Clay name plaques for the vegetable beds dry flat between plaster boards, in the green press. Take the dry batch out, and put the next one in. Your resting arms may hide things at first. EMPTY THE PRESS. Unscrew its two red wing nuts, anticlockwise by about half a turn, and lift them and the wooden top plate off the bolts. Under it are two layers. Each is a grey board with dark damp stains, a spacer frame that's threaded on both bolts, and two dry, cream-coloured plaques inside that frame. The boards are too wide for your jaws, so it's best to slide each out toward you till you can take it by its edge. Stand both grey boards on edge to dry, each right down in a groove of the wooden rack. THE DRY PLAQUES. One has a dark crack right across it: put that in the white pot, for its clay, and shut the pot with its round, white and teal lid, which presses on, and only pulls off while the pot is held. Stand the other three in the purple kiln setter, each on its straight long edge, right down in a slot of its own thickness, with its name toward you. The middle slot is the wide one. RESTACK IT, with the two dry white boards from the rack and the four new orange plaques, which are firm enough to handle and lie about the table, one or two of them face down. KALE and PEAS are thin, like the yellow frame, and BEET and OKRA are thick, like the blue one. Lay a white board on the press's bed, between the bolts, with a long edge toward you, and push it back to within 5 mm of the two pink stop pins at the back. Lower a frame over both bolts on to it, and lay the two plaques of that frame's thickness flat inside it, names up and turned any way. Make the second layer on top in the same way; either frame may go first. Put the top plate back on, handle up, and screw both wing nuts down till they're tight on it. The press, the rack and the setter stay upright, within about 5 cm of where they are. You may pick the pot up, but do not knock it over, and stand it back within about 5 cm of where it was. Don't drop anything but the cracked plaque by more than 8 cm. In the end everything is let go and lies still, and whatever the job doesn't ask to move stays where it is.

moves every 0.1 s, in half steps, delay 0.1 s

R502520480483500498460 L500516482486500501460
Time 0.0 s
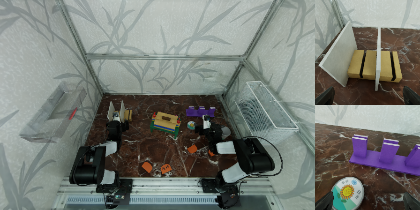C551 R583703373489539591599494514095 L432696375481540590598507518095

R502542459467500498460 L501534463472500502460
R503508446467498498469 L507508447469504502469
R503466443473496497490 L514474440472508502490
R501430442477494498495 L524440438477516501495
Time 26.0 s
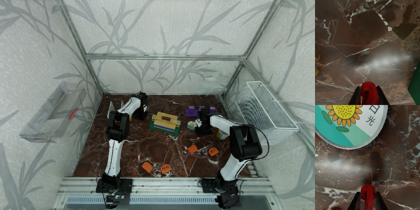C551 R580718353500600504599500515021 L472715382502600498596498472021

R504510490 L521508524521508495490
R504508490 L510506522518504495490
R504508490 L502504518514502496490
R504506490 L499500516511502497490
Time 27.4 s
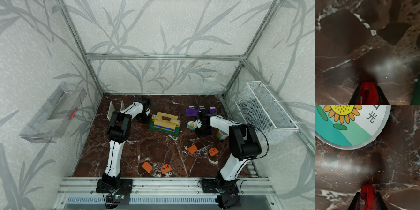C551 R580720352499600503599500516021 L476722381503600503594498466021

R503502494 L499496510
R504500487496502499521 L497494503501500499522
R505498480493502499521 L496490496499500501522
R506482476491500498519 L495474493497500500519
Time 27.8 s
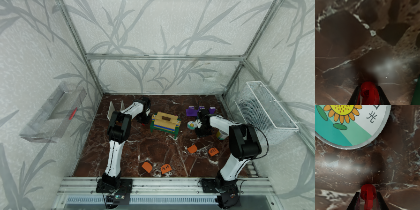C551 R580720352499600503599500516031 L476722381503600504594498466032

R504464477491500498500 L494458492
R501438487494496500500 L500436503504502496500
R497412497500492503500 L505416515512506489500
R481386512507478507500 L489388498522508482500
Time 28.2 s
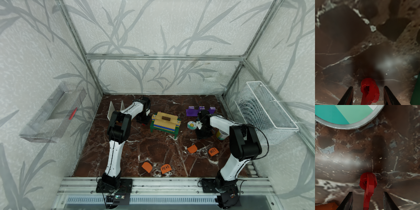C551 R581718348500600496599501517041 L476721381503600502594498465041

R465376512509468508500 L468362476528510477500
R437368513511452512500 L440344441534512474500
R414362515512442514500 L426342423537514474500
R392360521515432516500 L422352414541516475500
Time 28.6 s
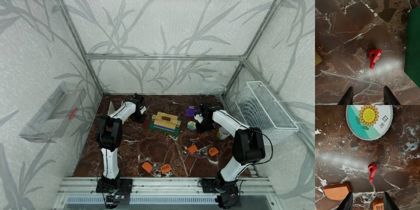C551 R576701353496600503595503531041 L468704374511599512592495462041

R384360525517430518500 L426360412541518478500
R373380528517428518500 L430370419544518481500
R363408530514426515500 L436374424544518483500
R354442528512424514500 L447396434539514487500
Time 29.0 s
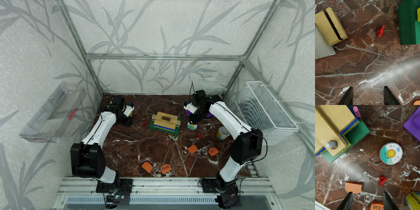C551 R558679361485598514578503562041 L453683360520592533591496459041

R349458528512424514500 L457412443533512490500
R358476526511432512500 L475436459524512492500
R365486524511438512500 L484452470517510493500
R389498516508450509500 L500468482511510494500
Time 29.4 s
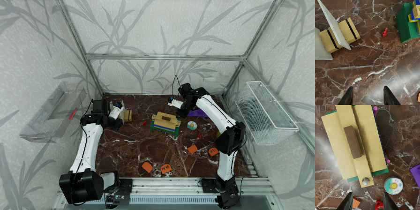C551 R535674369475596514551501586041 L443671353522585548591500458041

R407504511506458508500 L508476488508508494500
R431502505505470507500 L512478492508506494500
R445500504502478507500 L512478492507504495500
R464496498500486506500 L511480494507504495500
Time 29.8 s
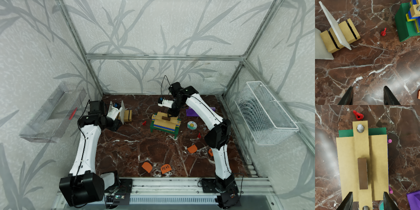C551 R522677373470595511534499594041 L442670352524584548590500456041

R474492493500490506500 L511480494507504495500
R481492488499494504500 L510482495507504495500
R482490490499494504500 L505488497
R482490490 L503494500
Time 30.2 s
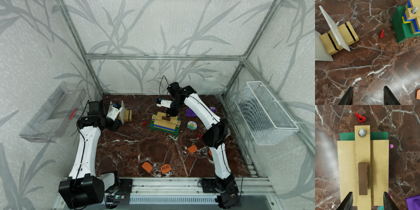C551 R521677373469595510531500595041 L443668351526583550589500455041

R482490490
R484494491
R490498493
R496498499
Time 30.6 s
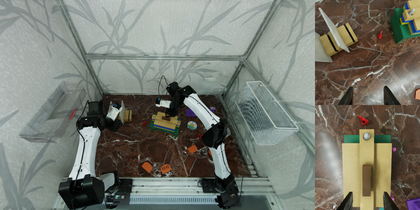C551 R519676372468594509529500596041 L444667351527582550589499454041

hold
hold
hold
hold
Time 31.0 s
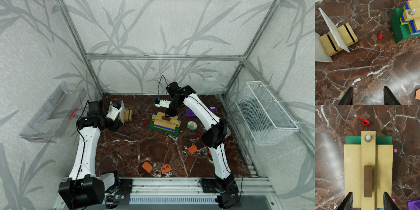C551 R518676372467594509528501596041 L444667351527582550589499454041

R499520501503500500495
R496536502503500500495
R496538502
R493514505507500504500
R492494509513500506500
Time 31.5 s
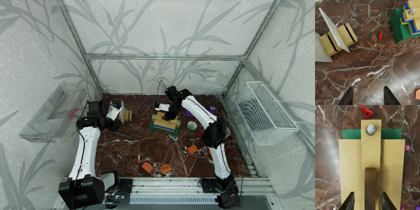C551 R519685371470595504528504596036 L444667351527582550589499454041

R495492506512500508500
R497488503510500507500
R497484503510500507500
R497482503510500507500
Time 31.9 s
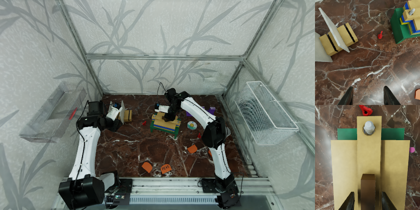C551 R518690372470595505528504596036 L444667351527582550589499454041

R499484499510500507500
R499482499510500507500
R499476499510500507500
R500474500509500505500
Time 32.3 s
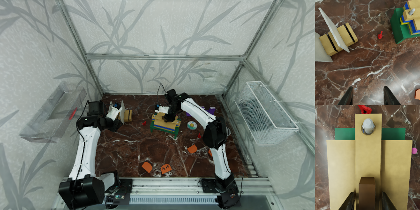C551 R518692372469595506528503596036 L444667351527582550589499454041

R499474499507500504500
R500474497507500504500
R500474497507500504500
R500474497507500504500
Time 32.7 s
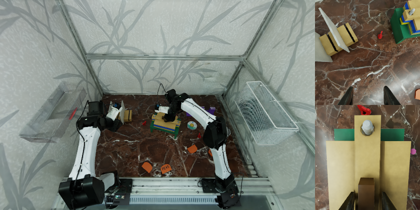C551 R518692372469595507528502596036 L444667351527582550589499454041

R500476497506500503500
R500480500
R500492500
hold
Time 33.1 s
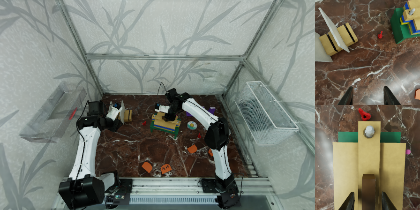C551 R518688372467594509528500596036 L444668351527582550589499454041

hold
R501502501500502500463
R501502501500502500463
R501502501500502500484
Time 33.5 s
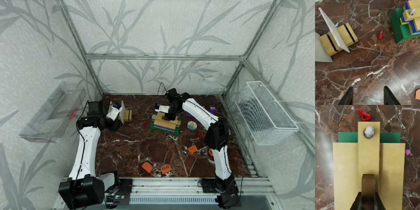C551 R518688372467594509528500596016 L444668351527582550589499454041

R501502501500500500484
R501502501500500500484
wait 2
R501494501
R503486500
R503468500
R503450500
R500432503
R501436499
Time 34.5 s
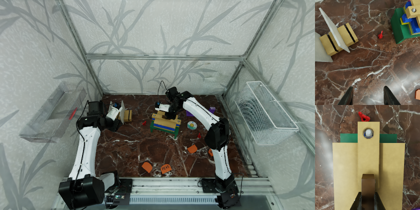C551 R518683372466593511528499596016 L443667351526582551589500454041

R503470497494500497490
R504506493490500493490
R504528493488500492490
R501528499490500493490
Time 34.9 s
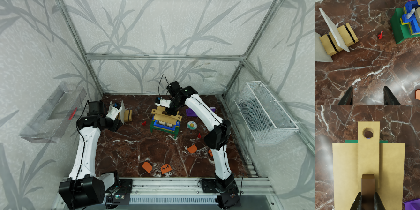C551 R518674372465593513528497596016 L443667351526582551589500454041

R499520501494500495490
R497514506
R496512504
R499508501
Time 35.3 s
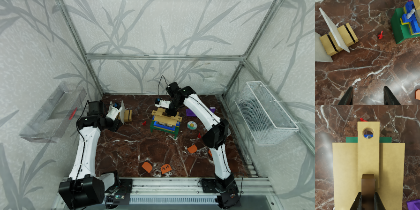C551 R518676372467594510528500596016 L443667351526582551589500454041

hold
hold
hold
R503480494
R507460490497502500490
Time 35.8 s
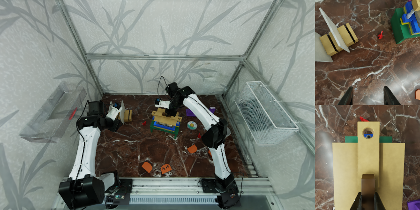C551 R518677372468594509528500596016 L443667351526582551589500454041

R503428511509504508490
R499412531518508516490
R508402542527514521490
R517394550531518525490
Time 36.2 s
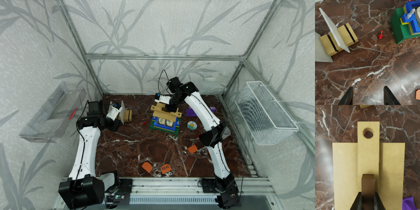C551 R516664374462591518529493595016 L443667351526582551589500454041

R529404555528524525490
R532392563533528529490
R531412573528536528490
R530428578524542527490
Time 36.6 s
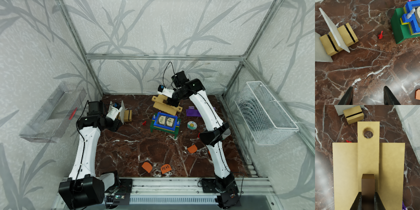C551 R519655381457585531539487591016 L443667351526582551589500454041

R531460595517552526490
R534492609510560525490
R535534623504566522490
R531570633498570520490
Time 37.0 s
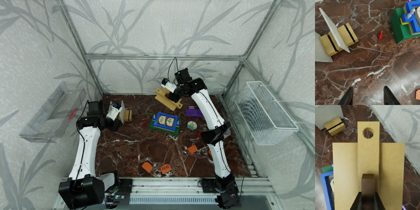C551 R522654392458580544560488579016 L443667351526582551589500454041

R525608640494570519490
R522626640494570519490
R527624629497568519490
R534606621504568520490
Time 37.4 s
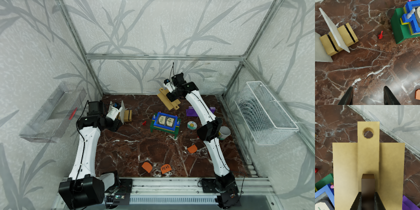C551 R525675408470583547582497558016 L443667351526582551589500454041

R539592600504564517490
R543592581502558513490
R548586548493548505490
R551580521487540499490
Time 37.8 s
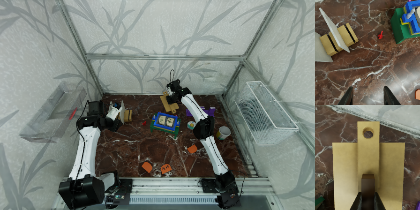C551 R528696418480585548594503534016 L443667351526582551589500454041

R552554493481528494490
R554534473478520491490
R546524482484514491490
R538522497493512493490
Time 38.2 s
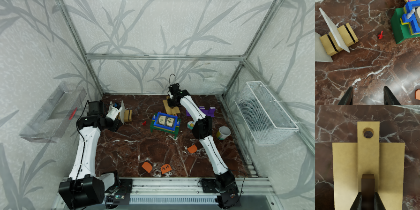C551 R533706416488591540597503523016 L443667351526582551589500454041

R535526494494510495490
R535532488494508495490
R532520491500506497490
R525484511511506502490
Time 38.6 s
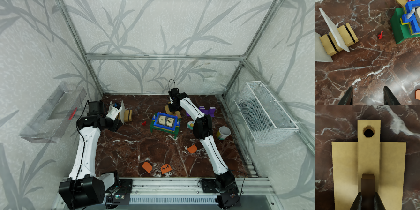C551 R536716411493595530598501521016 L443667351526582551589500454041

R522490514510506501490
R522498514506506500490
R522498514506506500490
R522498514506506500490
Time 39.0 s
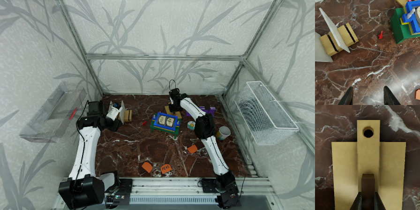C551 R536716410493595531598501520016 L443667351526582551589500454041

R522498514506506500490
R522498514506506500490
R522498514506506500490
R522498514506506500490
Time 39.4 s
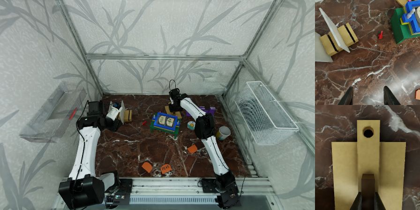C551 R536716410492595532598501520016 L443667351526582551589500454041

R521500513504504498490
R518500513
R516500512
R516500512
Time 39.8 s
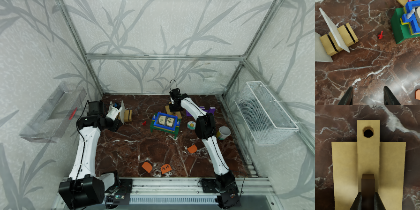C551 R537716410492594532598502519016 L443667351526582551589500454041

R516500512
R515500511
R510500507
hold
R491502495
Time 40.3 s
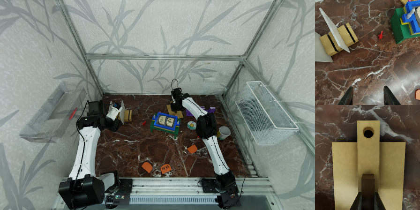C551 R540716412493594534599501517016 L443667351526582551589500454041

R491502495
R495498488497498497514 L513502501499508504479
R500496482493498496514 L524504503498518509479
R504480477490500496513 L558510507497538516488
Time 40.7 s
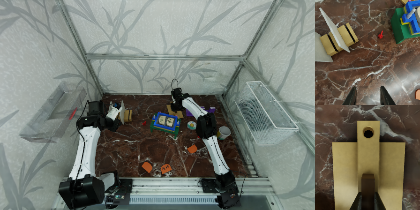C551 R540716412494594534599500517022 L444667351526582550588500453027

R501462472489498498500 L587518508494556519500
R491446492497496503500 L621528506490574523500
R484446509505492507500 L635534505487584526500
R502444486503488508500 L645538503485592529500
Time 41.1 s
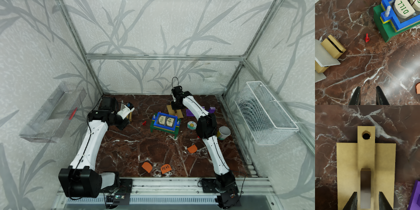C551 R541709413495593536598499518029 L459670354533586539570505429020

R524448455499486507500 L643540499485596529500
R556438411493482507500 L640540497483596531500
R577386408506482514500 L637542494483596531500
R587358406518482519500 L624542493485588529500
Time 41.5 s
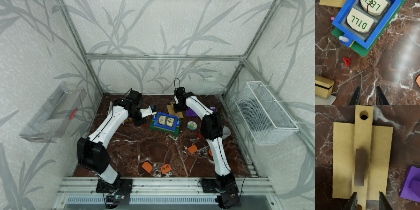C551 R547707402495595530597497525029 L486675358535592516526506404020

R585362399521480519500 L611542490484582526500
R577390384517476518500 L587540490487566523500
R571416373511474515500 L573538490487556521500
R568428365509472514500 L547534486488540516500
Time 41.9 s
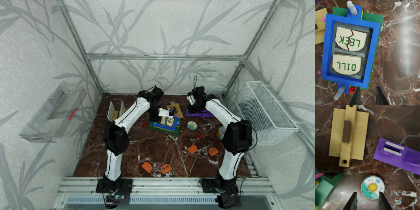C551 R565687385489592537595499530029 L508680362529596501486505401020

R565428362512472514500 L530532487489528515500
R559426365514474515500 L507524480489518512500
R555428367515476513500 L496516478491510510500
R545440387512480514500 L492512476491506508500
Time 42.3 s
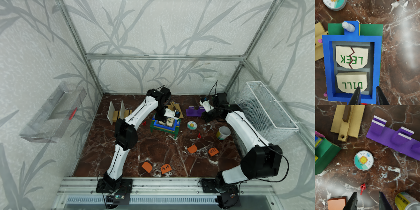C551 R581676365484588544593498537029 L514683364526596497473504404020

R536454403511482512500 L493512478491504508500
R518470432505486512500 L493512478492504506500
R504482450502488513500 L495512479492504506500
R488490468499488513500 L495510482492504506500
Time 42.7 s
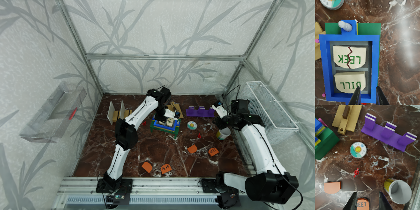C551 R591668353483584552592495540029 L514683363525597496472503404020

R480496477496490513500 L495510485493502505500
R476498481496492513500 L497508489495502503500
R478496483496494513500 L498508496
R479496484496494513500 L500506497
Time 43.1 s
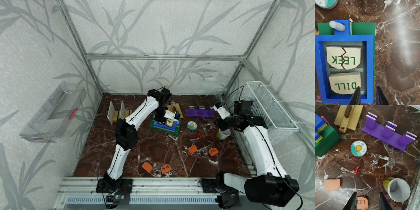C551 R592667351481584552591495542029 L513684361523597493470500405020

R479496484498496511500 L500506500
R482496487499496510500 L500506500
R487496491499498507500
R491498495
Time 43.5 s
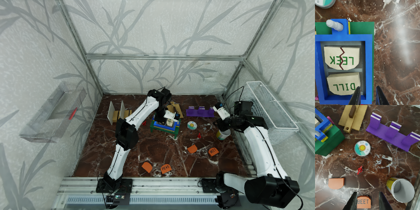C551 R590667349477583551590498544029 L513685361522597492470499405020

R496502499 L503498503
L503498503
L503498503
L503496503
